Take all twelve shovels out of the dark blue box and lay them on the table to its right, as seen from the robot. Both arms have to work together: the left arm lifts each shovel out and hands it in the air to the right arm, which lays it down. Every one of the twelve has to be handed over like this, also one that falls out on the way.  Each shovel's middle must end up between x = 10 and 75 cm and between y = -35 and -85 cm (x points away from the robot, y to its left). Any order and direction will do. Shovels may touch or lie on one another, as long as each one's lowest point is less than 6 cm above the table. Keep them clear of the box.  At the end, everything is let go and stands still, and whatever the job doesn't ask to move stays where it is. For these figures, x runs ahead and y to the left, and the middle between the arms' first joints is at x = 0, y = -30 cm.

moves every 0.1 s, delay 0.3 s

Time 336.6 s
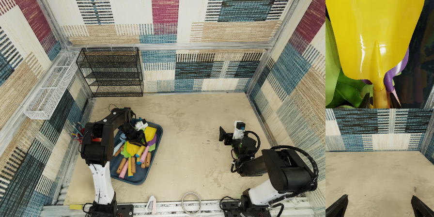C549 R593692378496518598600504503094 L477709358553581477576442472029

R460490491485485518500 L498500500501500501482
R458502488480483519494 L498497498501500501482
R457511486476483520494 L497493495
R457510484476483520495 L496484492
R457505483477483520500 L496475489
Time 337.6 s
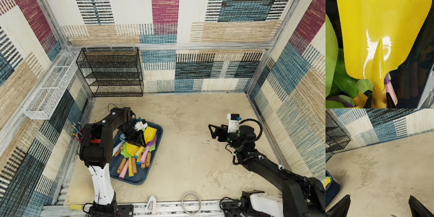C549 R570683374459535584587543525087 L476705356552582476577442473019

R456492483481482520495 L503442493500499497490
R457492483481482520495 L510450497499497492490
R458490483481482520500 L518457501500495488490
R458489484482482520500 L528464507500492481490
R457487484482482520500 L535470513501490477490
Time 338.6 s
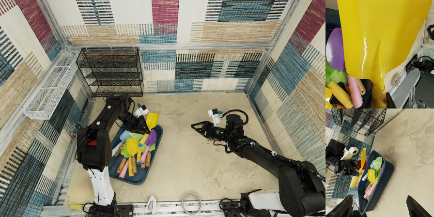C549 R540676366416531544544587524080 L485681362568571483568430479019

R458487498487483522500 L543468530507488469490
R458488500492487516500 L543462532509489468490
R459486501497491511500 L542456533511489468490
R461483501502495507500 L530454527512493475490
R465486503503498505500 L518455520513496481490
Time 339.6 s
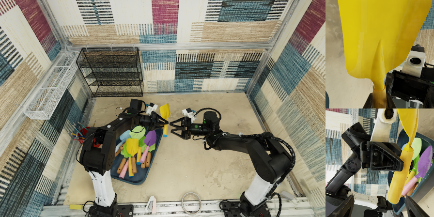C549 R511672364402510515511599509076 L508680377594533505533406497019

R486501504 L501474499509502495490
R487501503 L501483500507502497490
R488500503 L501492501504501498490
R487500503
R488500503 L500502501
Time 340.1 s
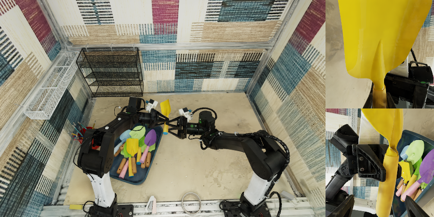C549 R506673366402510516511599509076 L509673377596527506528405490019

R491500502 L500503501
R495501501 L500503501
R496500501 L499503501
R496500501 L500503501
R496500501 L500503501
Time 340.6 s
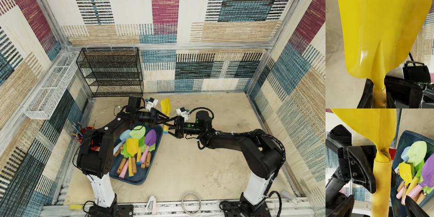C549 R503673367402510516511599509076 L509671377596526506526404487019

R497500500 L500503501
L500503501
L500503501
L500503501
L500503501
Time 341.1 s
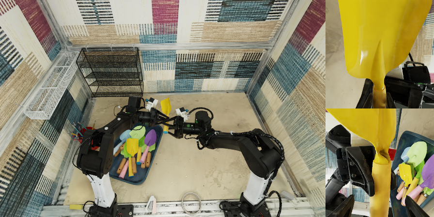C549 R502673367402510517511599509076 L509671377596526506526404487019

L500502501
L500502501
L500502501
R500500500500499500460 L500502500
R500500500500500500460 L500502501
R500500500500500500460 L500502501
R500500500500500500463 L500502501
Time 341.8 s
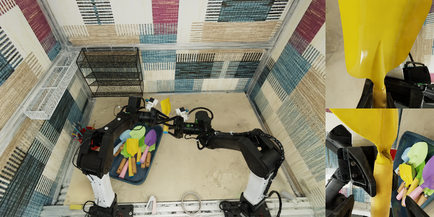C549 R502673367402509517511599510066 L509671377596526506526404487019

R500500500500499500473
R500499500501499501477
R500499500501500500477
R500499500501500500477
R500498500 L499500500499500501526
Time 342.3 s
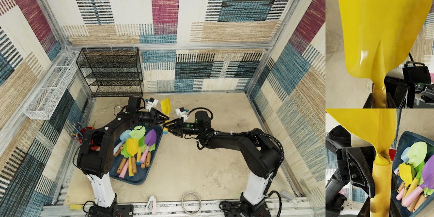C549 R502673367402510517511599509023 L509672377596526506526404487019

L500500500499500501526
L500500500499500501522
hold
L499502500
hold
R513498498501500499490 L489498499
R526499497501499497490 L478495498501500501500
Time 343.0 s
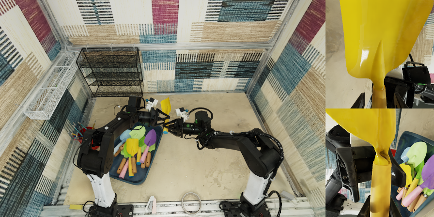C549 R502673367402510517511599509023 L509672377596526505527404488043

R532503497501499491490 L473495494501500504500
R535505498501499485490 L471495490501501507500
R529510498501497479490 L478497483500503511500
R524515498500496475490 L483500479500504514500
R523519499499495473490 L485505477500504517500
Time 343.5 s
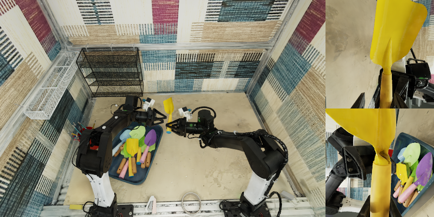C549 R508674368403514517516598510023 L504673378595530507531406488043

R525524497498496471490 L484509476499503519500
R529527497498497469490 L483509476500503520500
R530529497498498469490 L484508476500503521500
R530532497497498468490 L485505476501503521500
R531536498496499467490 L484502476502502521500
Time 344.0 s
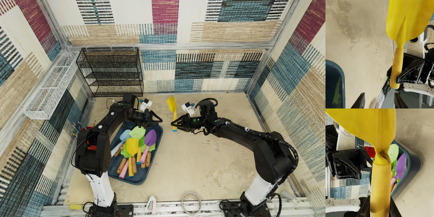C549 R514676371409539515542589516023 L498675373588547503546412486043

R532539498495499467490 L485502476502503521500
R533537497495499467490 L485502477502503521500
R533534497495499467490 L485503478501502522500
R532531498496499467490 L485504478501502522500
R531530497496498467490 L484503478501502522500
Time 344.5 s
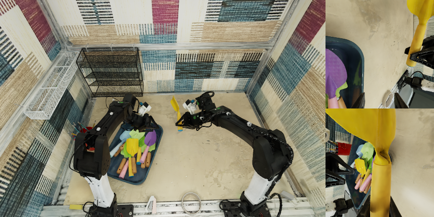C549 R522682374428567516569569521023 L493680367574567500567427484043

R531529495496498467490 L483503479502502521500
R532528495496499467490 L482503480502502521500
R533527495496499467490 L482503479502501521500
R533526496496499467490 L482505478501501522500
R533525496497500467490 L481506477500501522500
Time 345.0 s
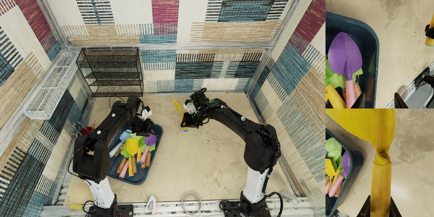C549 R530689378456588516589540523023 L489684361554584497582447480043

R534524496497500467490 L479509476499500523500
R535523496497500466490 L478510475499499523500
R535522497497500467490 L477510475499499523500
R536522497497500467490 L477509475499499523500
R533525495497501472490 L477508476499498522500
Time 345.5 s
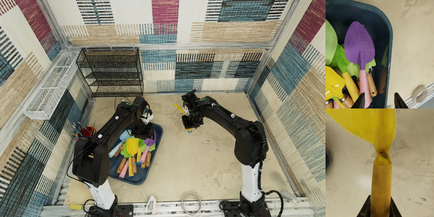C549 R537696380488598517596507526023 L485687356531595498592469474043

R528526494497501477490 L478507478499498521500
R523522494498502482490 L480504480500498517500
R519521492497502487490 L483501485500497512500
R516522490497502490490 L486499488500497508500
R514523489496502492490 L488497490500497505500
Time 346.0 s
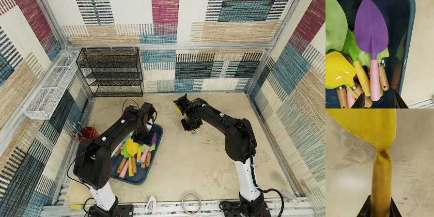C549 R544704382515597519594480528023 L481692350508600498595492471043

R513522489496502493490 L490497490499497504500
R512520490496502493490 L491497489499497503500
R512520490496502493490 L492497489499497503500
R512520490495502493490 L493497490499498502500
R512520489495502493490 L496498494
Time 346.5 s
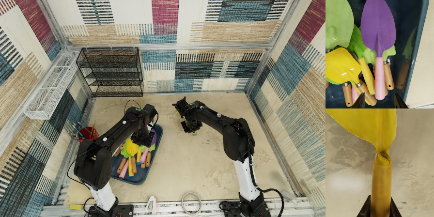C549 R545708382520596520593476527023 L479692349501600499596498471043

R512517488495502493490 L498500497
R513514487495502494490 L500502499
R513512487495502494490
R513511487495502494490
R512509487495502494490
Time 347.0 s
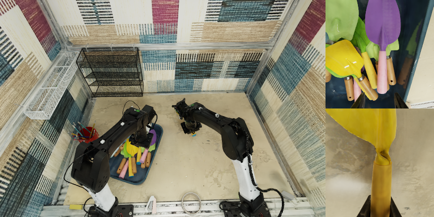C549 R545711383520596520593475527023 L477691347500600498596500473043

R513509488495502494490
R511508489496502494490
R509506491497502495490
R506504494498501497490
R505504494498501498490
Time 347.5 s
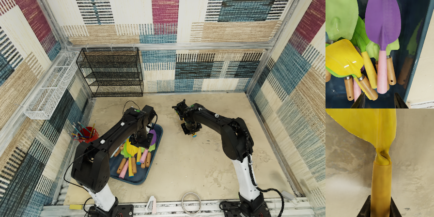C549 R546713382522596519592474528023 L477691347499600498596500473043

R504503495497501498490
R504503495497501499490
R504503495497501499490
R504503495497501499490
R503503495
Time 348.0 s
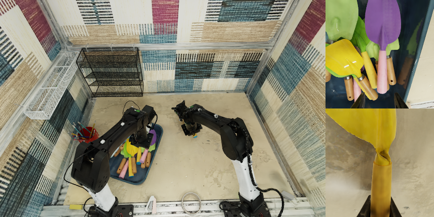C549 R547713381524595519592471527023 L477691347499600498596500473043

R502503496
R502502496
R502502496
R501502496
R501502496
R500502497
R500501497
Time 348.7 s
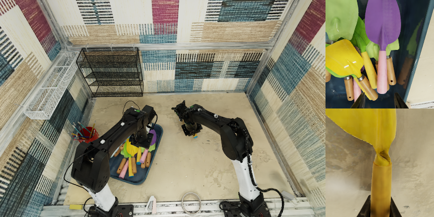C549 R548713381525595518592471526023 L477691347499600498596500473043

R499501498
hold
hold
R498499501
R498499501
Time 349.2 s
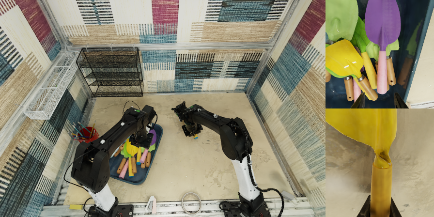C549 R548714380526595516592470526023 L477691347499600498596500473043

R499499501
R499499502
R498499501
R498499501500499501519 L504512507500499500489
R498500501501499501519 L507525514500499500489
R499499502501499501517 L508529516500499500493
R497496508504500501500 L507535513
R496493511506501501500 L505534510
R496493511506501501500 L504528508503499499500
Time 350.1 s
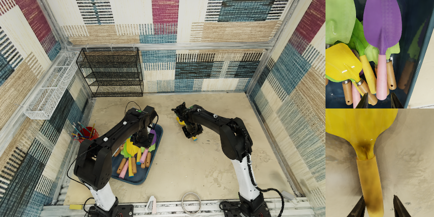C549 R549715377526596512591471529041 L478696349499600496596500473033

R494485510506501501500 L503524507503499499500
R493477509506501501500 L503520508503499498500
R492472508506501501500 L503513506503499499500
R492471505505501501500 L502508505
R492473503505501501500 L501502504
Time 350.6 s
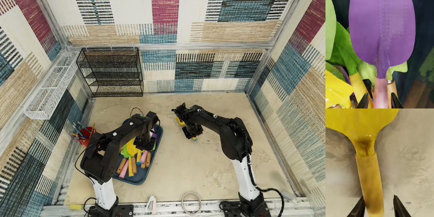C549 R549715377526596511591472529041 L479708350498600496596500473033

R492475502505501501500 L500500502
R493476503505501501500
R493476503506501501500
R493475504506501502500
R493476504506501502500
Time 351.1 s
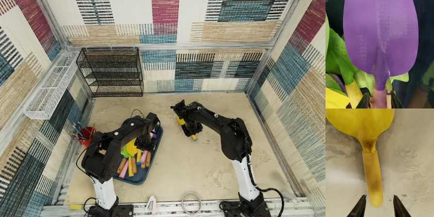C549 R547710377526596511591472530041 L480711352499600498596500473033

R493475505507501502500
R493478506507501502500
R494480505507501502500
R494481506507501502500
R494481507507501502500
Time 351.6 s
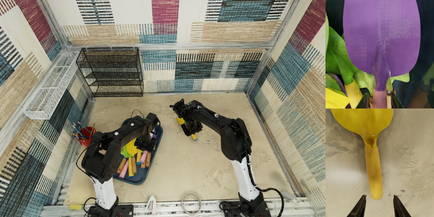C549 R547707377527596511591471530041 L480711352499600498597500474033

R494481507507501502500
R494481507507501502500
R495484506507501502500
R498487505505501502500
R499490504504501501500
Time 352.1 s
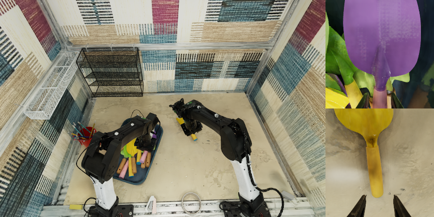C549 R546706377527596511591471530041 L480711352499600498597500474033

R500495504
R500499503
hold
hold
hold
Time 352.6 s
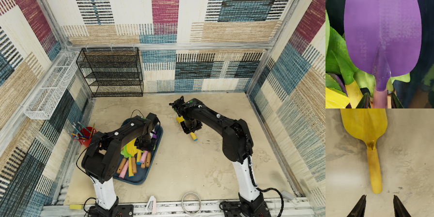C549 R545702378525595516592471527041 L480711352499600498597500474033

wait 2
R500502500
R500502500
R500502500
R500502500
R499490498499500504500 L500500500500500500467
R498478497499501507500 L500501500500500500467
R496474495499501513500 L500501500500500500481
R494471491499501518500 L500501500500500500481
R494475489498502522505 L499497499500500500481
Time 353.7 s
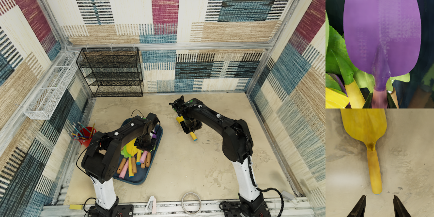C549 R545701378525596516592472527041 L480711352499600498597500474019

R493483487496501524505 L498493497
R490491487495501525505 L497484495
R488494487495500525500 L496475493
R485493489497500526500 L496463494
R484490490498500527500 L498454498
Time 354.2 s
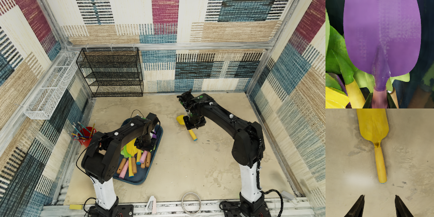C549 R543691376504599517597492523046 L479711351499600498597500474019

R486491493499499521500 L500461501
R486490494499499521500 L500460500
R485490494499500523500 L498459496
R488493493498500519500 L498466497
R488490494499500521506 L500465500499500497490
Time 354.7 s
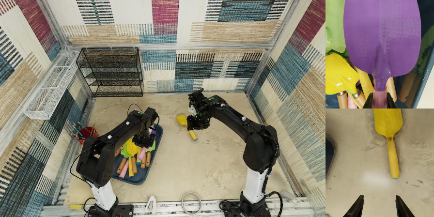C549 R541688372480597514596517521047 L479699351500600499597500474019

R486487494500500523506 L501467499498500495490
R486486491499501526505 L509469504498499488490
R486483491499501528500 L514474509499499482490
R484481493499501529500 L519483512498498476490
R483481493500500530500 L524487514498499473490
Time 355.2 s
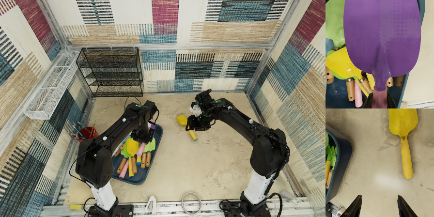C549 R539686370460591513591537519053 L479687351501600499597499474019

R482481493500500530500 L529487519500499470490
R482480492500500530500 L533486523501500468490
R483478493500500530506 L535487526502500467490
R483476494501500531506 L535488527502500466490
R484476494501500531505 L535489527502500466490
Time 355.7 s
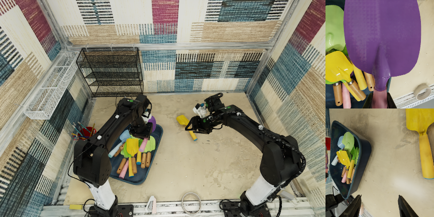C549 R536683367436576513577562513055 L483682354525597497595475480019

R485475494502500531500 L535490526501500465490
R484474495502500531500 L534491525500500465490
R484472496503499531500 L534491525500499465490
R480473498504499531500 L533489526501499465490
R478474500504499530500 L532487526501499465490
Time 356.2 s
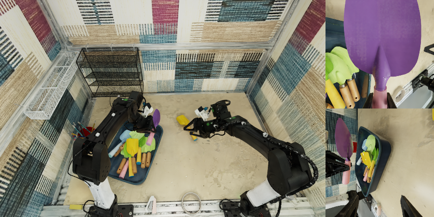C549 R532679363417554515555583508062 L492678362557582500581444483019

R472477503505499530500 L531485528502499464490
R467478505505499530500 L530483528502499464490
R461485505505498523500 L529482528502499464490
R461487504504498515500 L529480528503500464490
R463485505506499510500 L521480523504501472490
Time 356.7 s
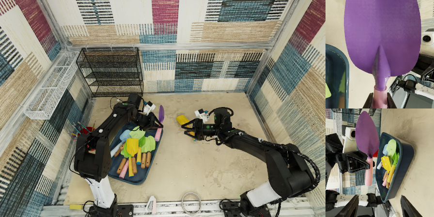C549 R526676364405526520527596505062 L501677369581558503558419488019

R467485508507500507500 L514481516505503480490
R472490510506500505500 L509481510506504487490
R482495507504500503500 L507485506506504491490
R485498505504500502500 L505491503504504493490
R486499504503500502500 L504493502504504494490
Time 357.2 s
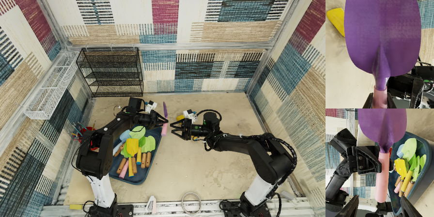C549 R511674365402512518513599505062 L508675376594534508534406492019

R485500503503499502500 L503496501503504495490
R486501503503499502500 L502499500502503497490
R488501502503499502500
R488500502503499502500
R487500502504499502500
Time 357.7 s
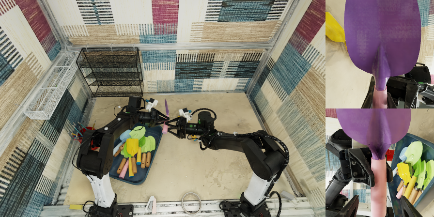C549 R506673367402511519512599506062 L509672377596527506528405488019

R488499502504499502500
R491499501504499502500
R495499500503499501500
R496499500503499501500
R496499500503498502500
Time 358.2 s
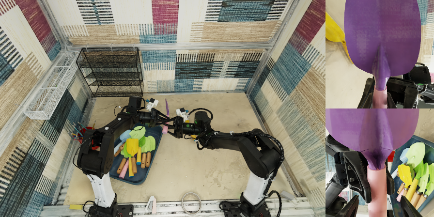C549 R502674368402511519512599506062 L510672376596526505526404487019

R496500499503498502500
R497500498503498501500
R498500498
hold
hold
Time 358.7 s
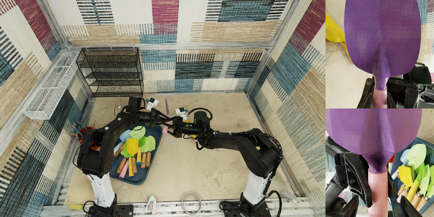C549 R501674368402510520511599507062 L510672376596526505526404487019

hold
hold
hold
hold
R500501500499500500460
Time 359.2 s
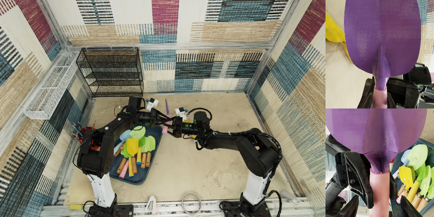C549 R501674368402509519511599509062 L510672376596526505526404487019

R500501500499500500460
R500501500499500500460
R500501500499500500476
R500501500499500500477
R500501500499500500478
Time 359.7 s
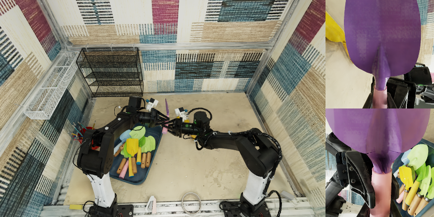C549 R501673368402509519511599509023 L509672376596526505527404487019

R500501500499500500478
L500500501500500500525
L500499501500500500525
L500500501500500500521
hold
R500497500
R500497500
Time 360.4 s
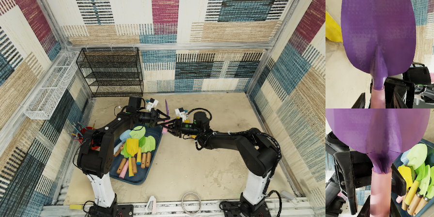C549 R501674368402509519511599508023 L509672376596526505527404487042

R513497498501500499490 L489497499500499501500
R526498497501500497490 L477495497
R535501498501500491490 L470495493499499505500
R540502501503500485490 L469494487499499507500
R536504503504499480490 L476494477498500511500
R531511503503497475490 L480497470497499514500
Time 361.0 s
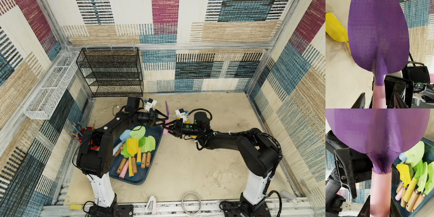C549 R503676367402512518513599506023 L506673377596528507529405489042

R529515504502496473490 L481500468496498517500
R531520503501496471490 L480503469496497519500
R534523501500497469490 L479507469496496520500
R536524501500498468490 L478509469495496521500
R537527501499498468490 L477512468494496522500
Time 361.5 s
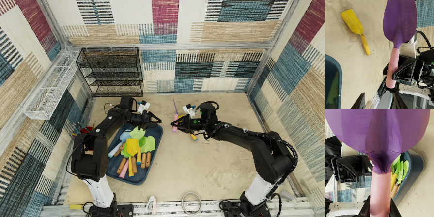C549 R514677371408534518536593510023 L497674371591542507542410492042

R538531502498498467490 L477515466492495522500
R539535502497499466490 L478517464492495522500
R541535502496499466490 L478517463491495522500
R541531502497499467490 L478516464492495522500
R542528503497499467490 L479516464492496522500
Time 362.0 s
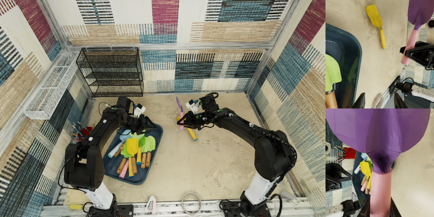C549 R524681375424562518564575514023 L490676364577563510563423497042

R542527504497499467490 L478517464491495522500
R543526503497499467490 L477516464491494522500
R543525503497498467490 L476516464491494522500
R543524502497498466490 L475516464491493522500
R543522503497499466490 L475515464491493522500
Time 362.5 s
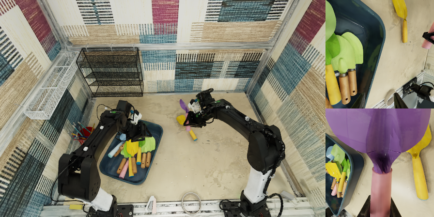C549 R534689379450585517587548515023 L483680354559580510580441504042

R543521502497499466490 L475515464491493523500
R541520500497498467490 L474515463492493523500
R541520500497498466490 L473515463492493523500
R541519500497498467490 L472514463492492523500
R541519501497499467490 L472514465492492523500
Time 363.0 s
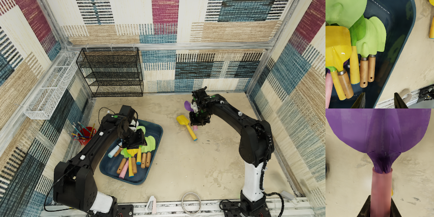C549 R546696384482597517598515515023 L477685345537593506592463511042

R536522499497499472490 L472513465492492523500
R531522498498499477490 L472512467493492522500
R524519497498499482490 L475509471494493518500
R519518495498500487490 L480505478496494513500
R515520493497500490490 L484503483497495509500
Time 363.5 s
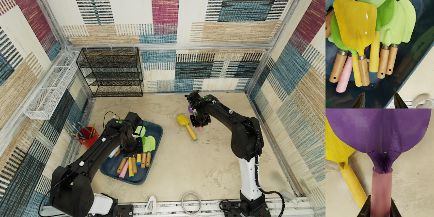C549 R556703387513598516597484517023 L470689336514599502598486517042

R513520491496500492490 L488502486497497506500
R512519491496500492490 L490502486497498505500
R511518492497500493490 L491502486497498505500
R511517492497500493490 L491502486497498504500
R511517491496500494490 L492501488498498504500
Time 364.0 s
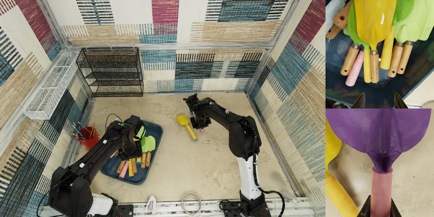C549 R558708388521596517596476517023 L467691333504600500598496521042

R511516492496500494490 L495501493498499502500
R511514491496500494490 L498500497
R511511490496500494490
R512510490496500493490
R512508490496500493490
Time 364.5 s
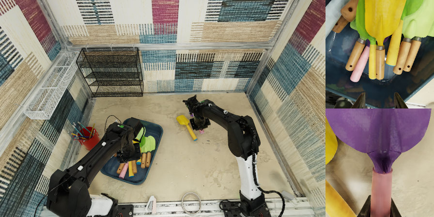C549 R558711388521596518596476517023 L465691330500600498597500523042

R512508490496500493490
R512508489495500494490
R510507490496500494490
R507505493497500496490
R505502495498500497490
